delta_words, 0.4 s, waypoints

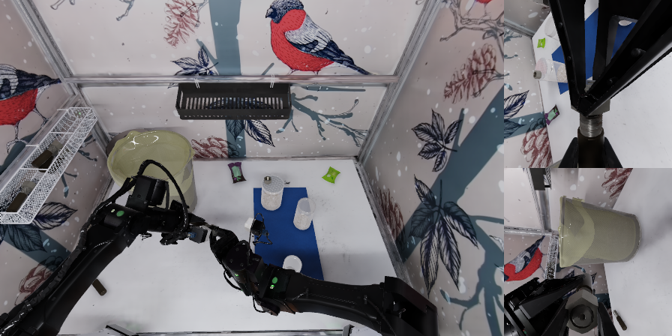R -101 642 337, -57 21 79, 21 97 -10, 26. L -148 651 368, 63 71 31, -29 59 -76, 21. Camera 894, 0 75 67, 100 0 0

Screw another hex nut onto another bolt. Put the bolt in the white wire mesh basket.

R right 1 up 6 tipnear 2 tipleft 4 close 26 L right 1 up 6 away 3 tipaway 2 cw 1 tipright 1 close 21
